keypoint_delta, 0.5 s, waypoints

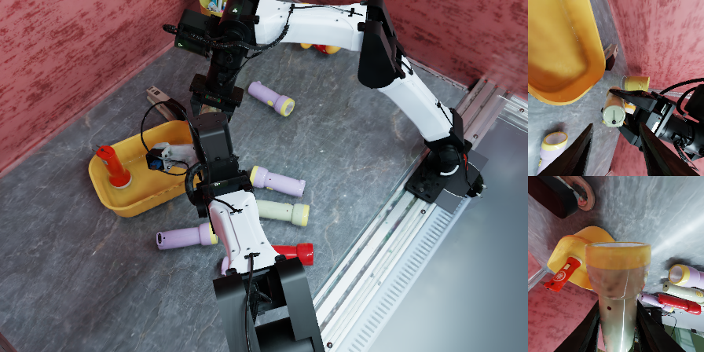R -117 734 558, -32 87 -39, 95 27 -17, 36. L -107 692 503, -22 49 84, -6 -87 49, 56. Camera 862, 0 86 51, 100 0 0

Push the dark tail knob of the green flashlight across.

R500498501533509492465489504 L500498495499493502500502499
